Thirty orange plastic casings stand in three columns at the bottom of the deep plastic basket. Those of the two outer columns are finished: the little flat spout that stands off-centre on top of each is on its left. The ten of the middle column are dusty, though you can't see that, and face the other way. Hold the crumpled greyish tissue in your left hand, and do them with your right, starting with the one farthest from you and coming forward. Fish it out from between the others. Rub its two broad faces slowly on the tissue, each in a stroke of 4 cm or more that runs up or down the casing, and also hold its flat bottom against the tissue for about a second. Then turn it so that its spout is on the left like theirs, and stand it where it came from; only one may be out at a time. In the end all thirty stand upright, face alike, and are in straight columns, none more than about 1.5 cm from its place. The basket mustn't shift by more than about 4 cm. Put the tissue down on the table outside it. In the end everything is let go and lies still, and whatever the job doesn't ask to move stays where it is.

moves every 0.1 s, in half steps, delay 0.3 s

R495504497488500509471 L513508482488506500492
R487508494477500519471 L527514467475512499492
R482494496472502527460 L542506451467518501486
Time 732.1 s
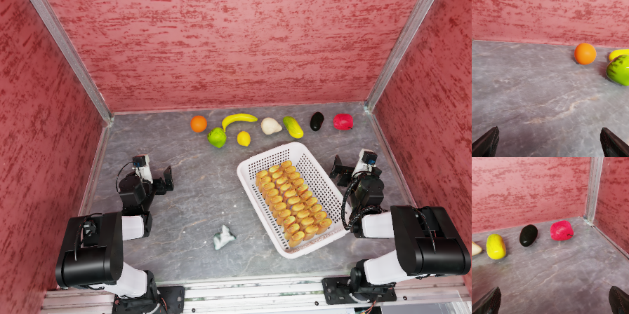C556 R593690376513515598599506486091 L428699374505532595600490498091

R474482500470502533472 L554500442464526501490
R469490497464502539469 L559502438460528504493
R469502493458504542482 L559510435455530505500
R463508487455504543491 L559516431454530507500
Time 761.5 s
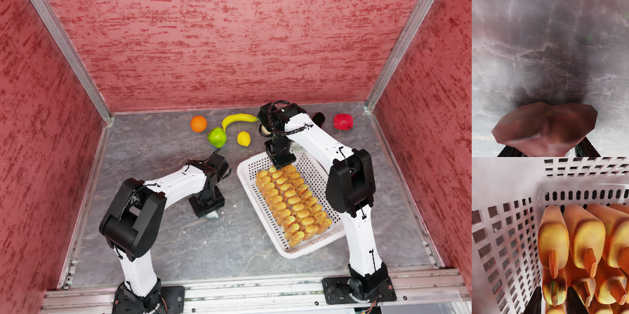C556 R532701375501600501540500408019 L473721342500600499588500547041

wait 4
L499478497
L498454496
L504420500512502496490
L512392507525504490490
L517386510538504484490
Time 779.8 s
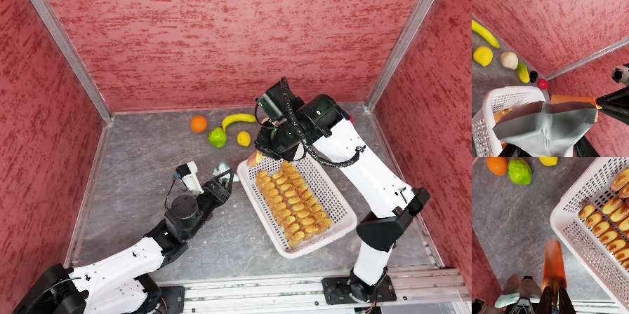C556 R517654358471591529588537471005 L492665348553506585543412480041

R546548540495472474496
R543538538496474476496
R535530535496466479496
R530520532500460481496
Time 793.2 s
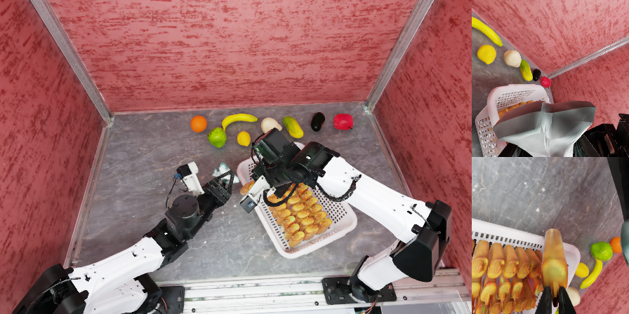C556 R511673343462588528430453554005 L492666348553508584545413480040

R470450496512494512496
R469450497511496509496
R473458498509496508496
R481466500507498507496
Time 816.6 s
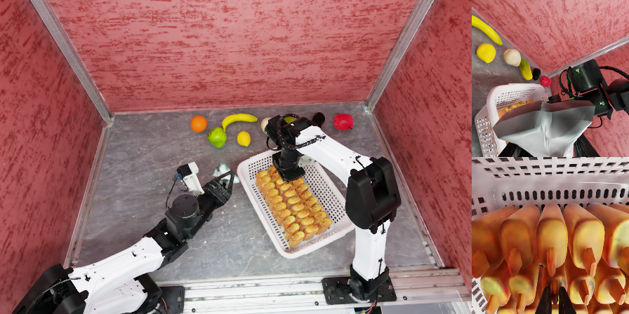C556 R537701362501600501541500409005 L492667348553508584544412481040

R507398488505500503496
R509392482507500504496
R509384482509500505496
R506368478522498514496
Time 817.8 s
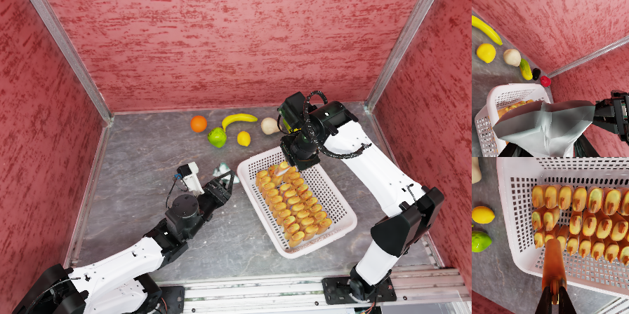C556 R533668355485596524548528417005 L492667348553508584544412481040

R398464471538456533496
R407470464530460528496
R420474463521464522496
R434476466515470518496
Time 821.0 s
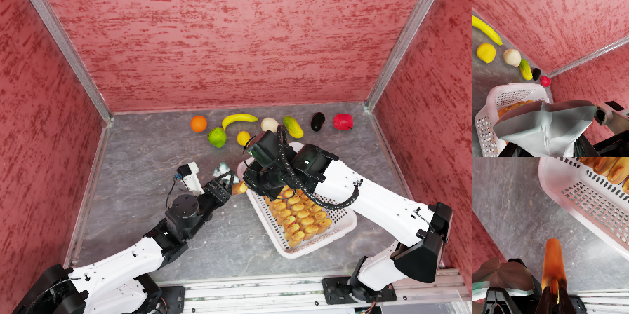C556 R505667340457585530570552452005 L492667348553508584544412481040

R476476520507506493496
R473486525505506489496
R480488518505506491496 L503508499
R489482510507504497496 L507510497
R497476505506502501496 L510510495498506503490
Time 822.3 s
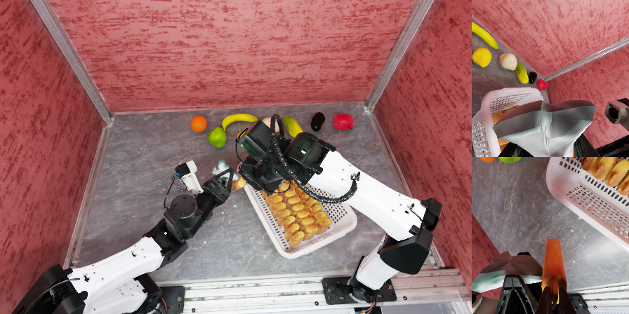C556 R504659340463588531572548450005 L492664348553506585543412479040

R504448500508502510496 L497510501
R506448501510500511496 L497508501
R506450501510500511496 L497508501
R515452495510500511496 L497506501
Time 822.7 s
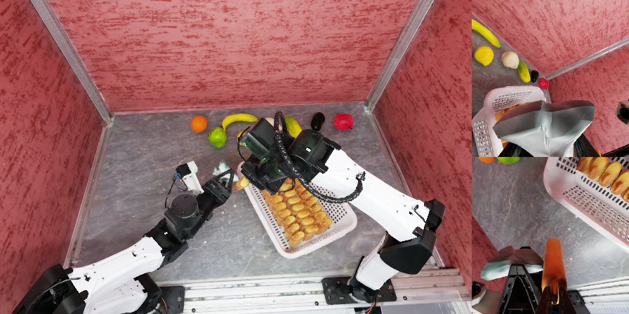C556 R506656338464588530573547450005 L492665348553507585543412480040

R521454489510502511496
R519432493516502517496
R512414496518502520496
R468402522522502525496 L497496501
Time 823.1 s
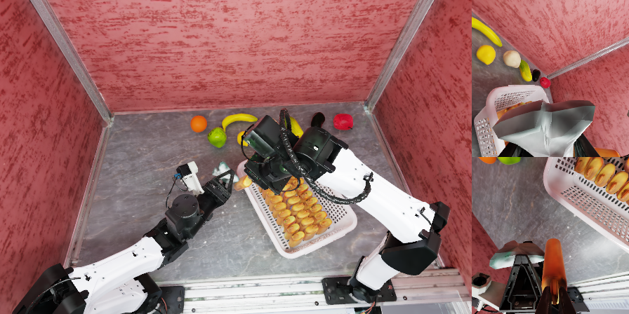C556 R508652337463588531572548450005 L492666348553508585544412481040

R433406544520502524496 L498474503509498494490
R416456557516502517496 L499464506510496492490
R413514562507502507496 L497464505510496492490
R421546560505502503496 L497466505510496492490
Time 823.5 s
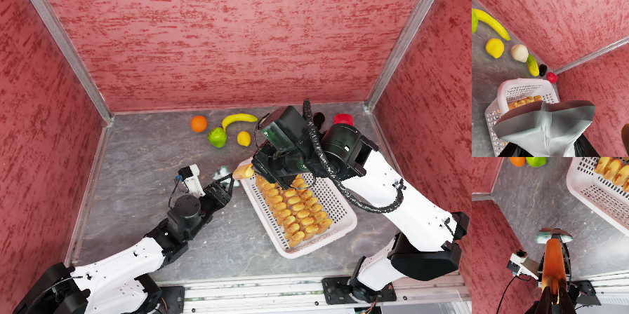C556 R506633338448576540562565457005 L492671348553514584547413484040

R429558555505502503496 L500468504509498494490
R434566551507502504496 L498474503506498494490
R440580548505504503496 L498480503505498496490
R464586532503502499496 L498484503
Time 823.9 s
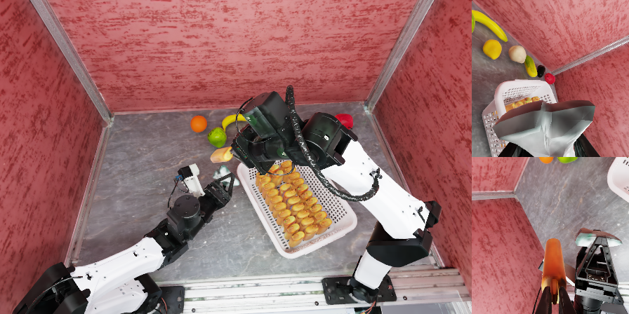C556 R493635345444571543559570460005 L492669348554511584546413482040

R487586513 L499492502
R510566499502502497496
R523530489
R528506484504502498496 L499492502
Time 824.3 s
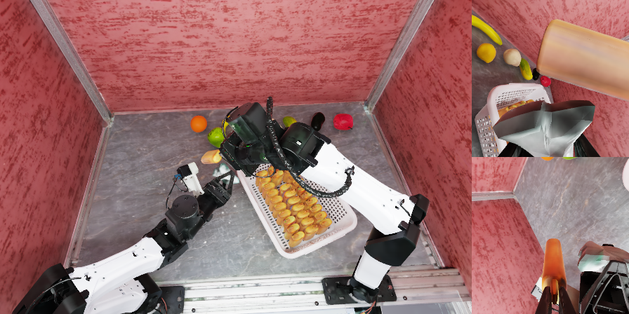C556 R488650349446573542560568458005 L492666348553508584544412481040

R531504484500502493496 L499496502
R530502486496502491496 L496498502
R530502486497502489496 L496500502
R534500483497502489496 L496502502
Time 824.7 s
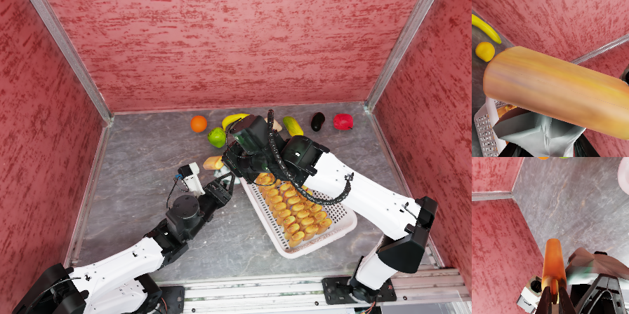C556 R490650348443569544557572461005 L493667347554508584544412480040

R538494481497502489496 L496502502
R540492480497502489496 L496502502
R540492480497502489496 L496502502
R538492481497502489496 L496502502
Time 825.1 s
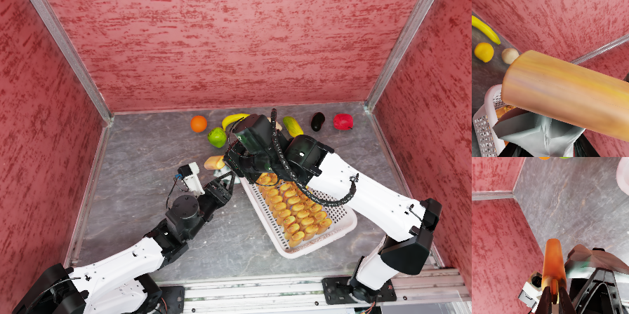C556 R491648347443569544557572461005 L493666347554508584544412480040

R538494481497502489496 L496502502
R538494481497502489496 L496502502
R538494481497502489496
R539494479496502488496
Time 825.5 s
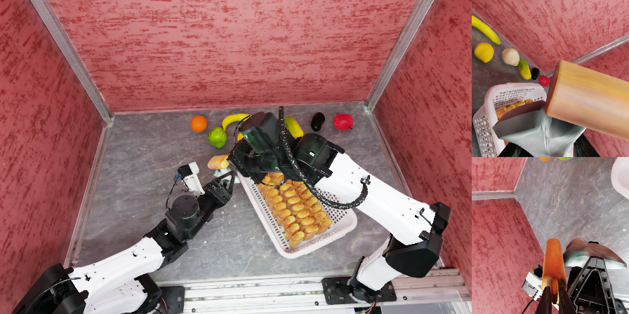C556 R494644345443569544557572461005 L493666348554508584544412480040

R541494478495502485496
R541486478489502479496
R541478478487502476496
R521498492487502476496 L504502498
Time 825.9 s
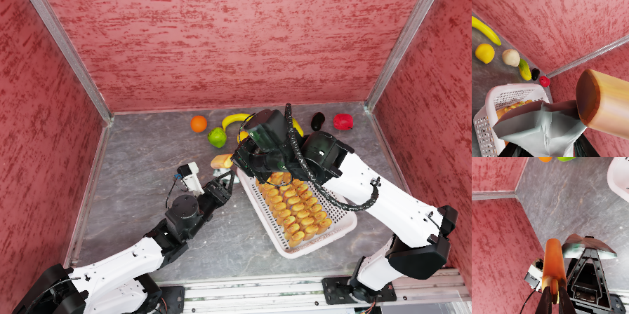C556 R497641343443569544557572460005 L492666348553508584544412480040

R505536503487502476496 L508504495
R498564511486502473496 L509504494
R494560513489502477496 L509504494
R494538513493502484496 L508504495
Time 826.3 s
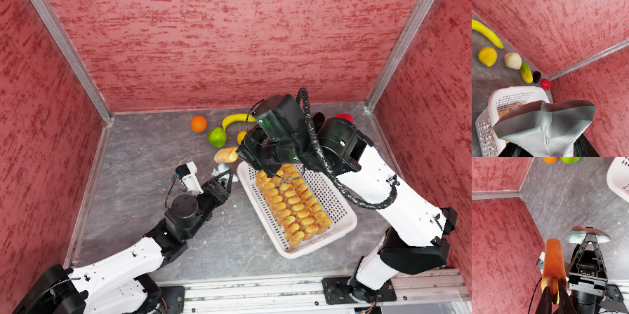C556 R499632341444571543559570459005 L491666349552508585544412481040

R496530510497502489496 L507504497
R496530510498502492496 L504504498
R494536513498502492496 L504504498
R494536513498502492496 L504504498
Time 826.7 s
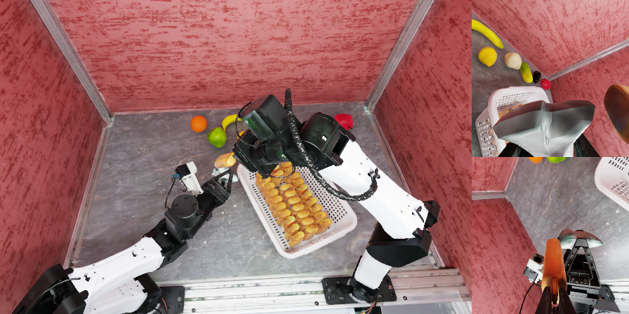C556 R497637342449576540563565457005 L491666349552508585544412481040

R494532513498502492496 L504504498
R495528511498502492496 L503504499
R496526510498502492496
R496526510498502492496
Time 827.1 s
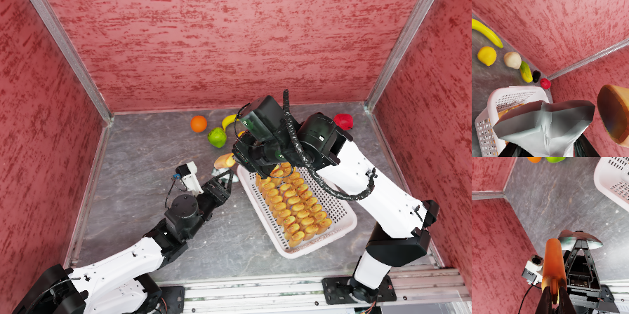C556 R497638343449577539563564456005 L492666348552508585544412481040

R498526511498502492496
R498524511500502493496
R500518507500502493496
R501512506
R502508504
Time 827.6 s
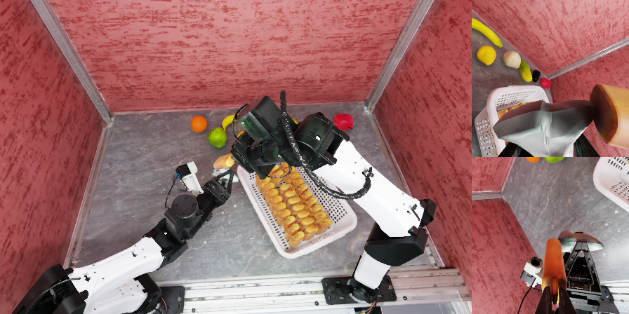C556 R496640343451578539564563456005 L492666348552508585544412481040

R502506504 L501494498
R502504504 L501492498
R502502504 L500492500
R503502502 L500492500
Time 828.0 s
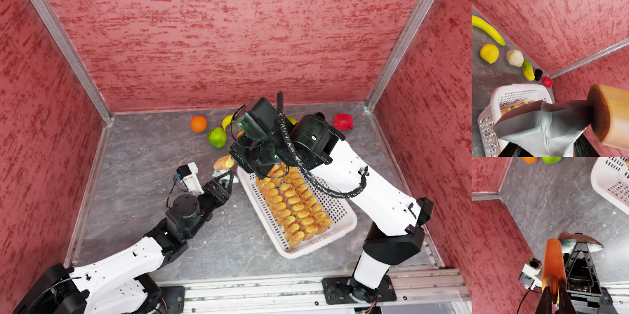C556 R496641343452579539565562455005 L492668348552510585545413482040

R503502502 L501492498
R503502502 L501490498
R503502502 L501490498
R503502502 L500490500
L500490500
L500492500
R517488496500502500496 L501492498
R531474488501502503496 L500492500
R556480492505490491496 L500492500
R581486498509478482496 L497494501
R592510507507474474496
R586530508502470471496 L497504501
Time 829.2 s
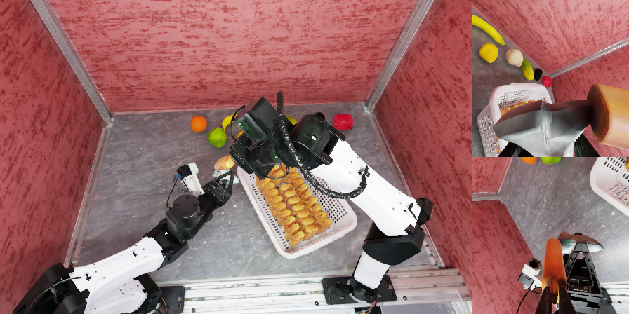C556 R497641343453579539566561456005 L492667348553509585544412481040

R563540501497470475496 L499514502495500504490
R552544499493468477496 L499520502494500506490
R548544499491466480496 L499520502494500506490
R545542499489468484496 L499520502494500506490
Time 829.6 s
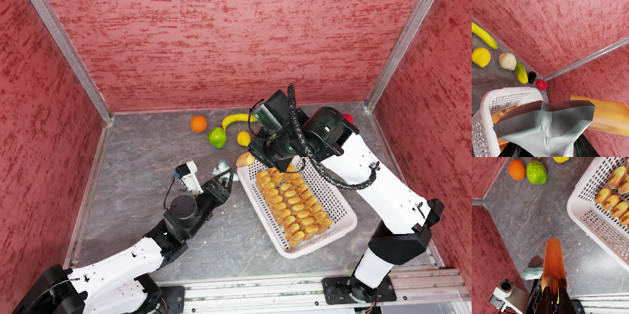C556 R512646349466586539579548463005 L492664348553504585542412478040

R544544501486468484496 L499518502494500506490
R542548504486466484496 L500516500495500504490
R537552504483468485496 L502512501
R538560507482466484496 L502506501
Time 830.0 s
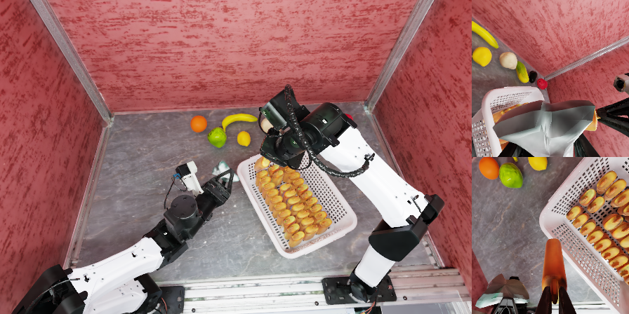C556 R522654353476591532589534470005 L492665348553506585543412479040

R538560507479464485496 L499504502
R535554505481464489496
R529546502483458490496
R523540497485452491496
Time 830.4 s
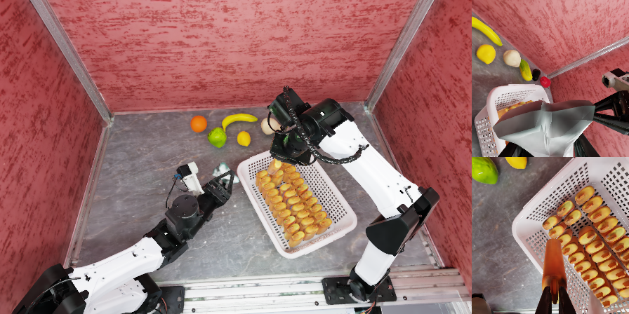C556 R530664358485596524596520480005 L492667348553508584544413481040

R510524492488460497496
R499512486495428497496
R491502480501396494496
R488498478506366490496
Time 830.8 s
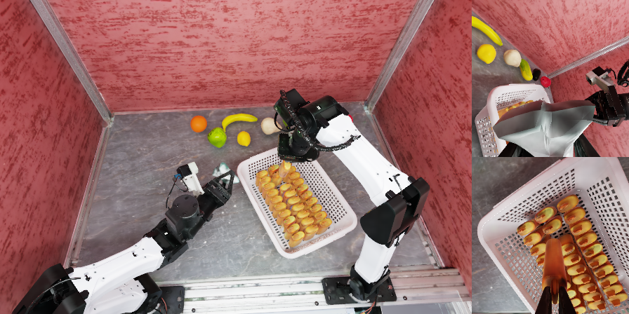C556 R537671362492598517600508496005 L492667348553508584544413481040

R488496478507352488496
R486496480508344486496
R486496480508342486496
R488496481508340486496
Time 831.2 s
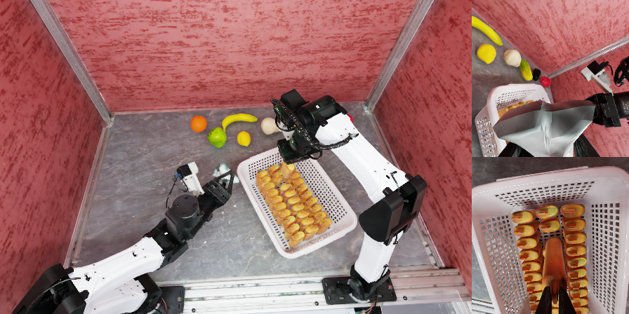C556 R537672362493598516588498548005 L492667348553508584544413481040

R488494481508338486496
R487494483508338486496
R487494483508338486496
R485508486502382492496
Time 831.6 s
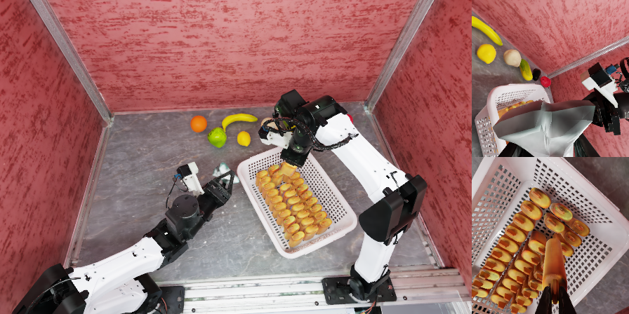C556 R537672362493598516530487595005 L492667348553508584544413481040

R484516488498426499496
R483522490494462506496
R482520487493480507496
R482518487490490508496
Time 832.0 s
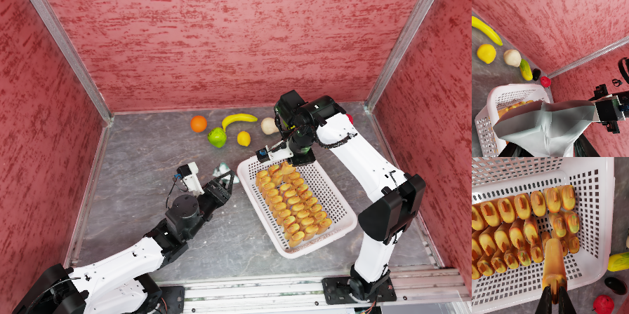C556 R537673362494599515467483593005 L492667348553508584544413481040

R482516487489494510496
R483518485489496510496
R484520483489498510496
R485518482488498509496
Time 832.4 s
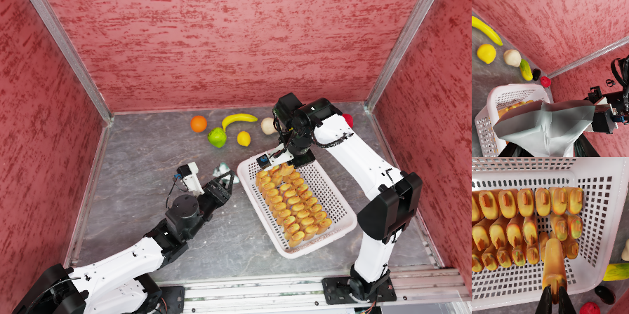C556 R537676362495599514460485591005 L492667348553508584544413481040

R485516482489498510496
R485510482489500510496
R485506482491500511496
R485500482491500511496
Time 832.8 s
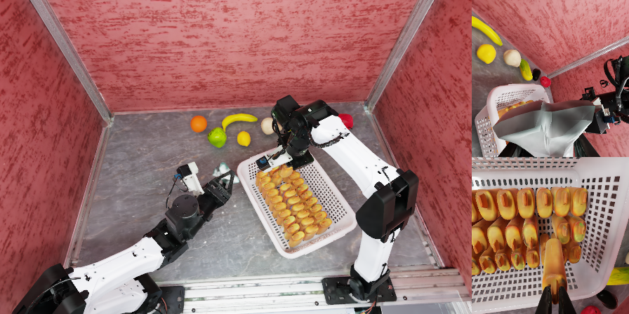C556 R536679363496599512459487590005 L492667348553508584544412481040

R485500482491500511496
R486500480491500511496
R486500480491500511496
R485500482491500511496
R486498484494500510496
R490496489496500510496
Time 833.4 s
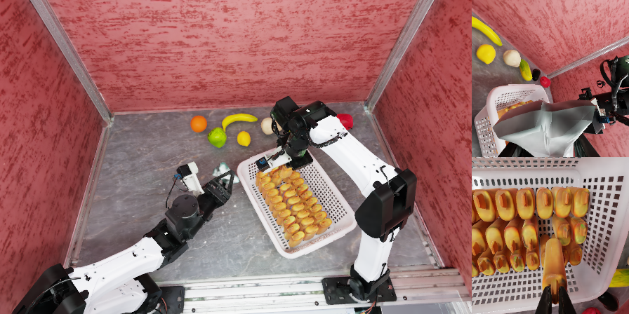C556 R536680363496599512459488591005 L492666348553508584544412480040

R495496492499500506496
R498492496
R498488499
R500488500
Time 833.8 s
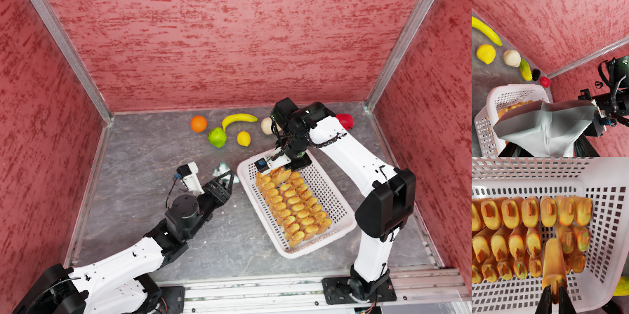C556 R535682361492599508459490591005 L492666348553508584544412480040

R502490501
R502492501
R502496501
hold
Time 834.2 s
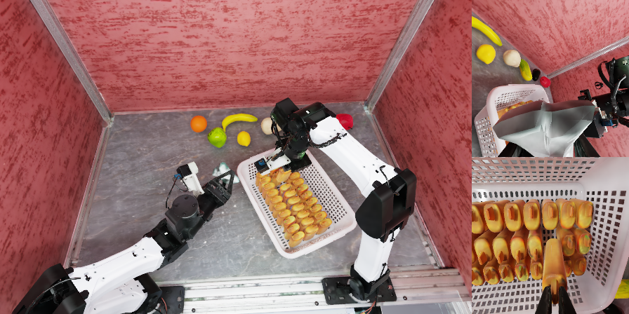C556 R534681360491599508459489591005 L492666348553508584544412480040

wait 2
R499512502495500497496
R498524503493500496496
R497538505490500494496
R496552507486500492496
R494568510483500490496
R494574510484500488496
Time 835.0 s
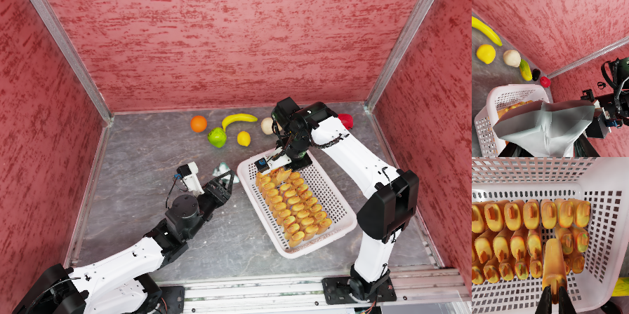C556 R534680360490599509459488591005 L492666348553508584544412481040

R494574510487502490496
R496570507492502490496
R499558506494502491496
R499552506496502491496
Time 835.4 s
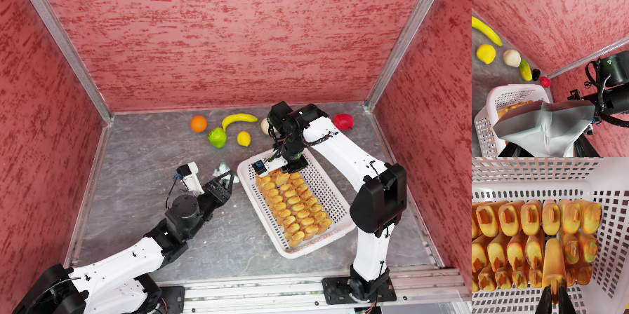C556 R534688362494600503459495591005 L492666348553508584544412481040

R497550505496502491496
R499550502496502491496
R498548499494500491496
R500546500494500491496
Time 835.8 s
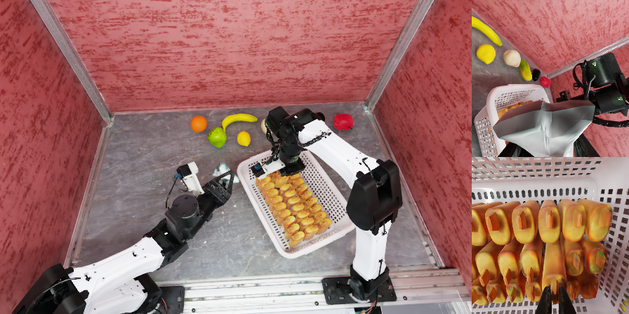C556 R534694362496600502461497592005 L492666348553508584544412481040

R501544498495498492496
R502544497495498492496
R501536498495498492496
R496526502497498493496
